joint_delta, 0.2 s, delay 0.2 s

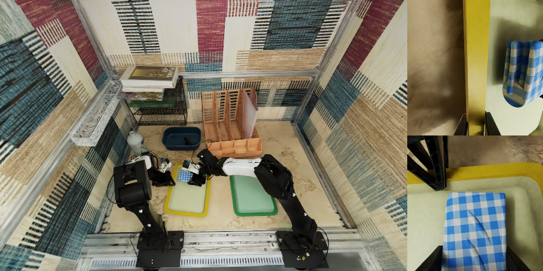R joints 53 130 91 -10 -22 -19, 292 188 28, 5 71 -70, 99 -15 -8, 59. L joints 16 97 51 -50 30 23, 258 291 24, 4 -51 -86, -9 -86 50, 15. Camera -160 91 882, 66 3 -75, 1 -100 -3

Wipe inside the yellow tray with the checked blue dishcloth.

R521497475467488500459 L500500500500500500485
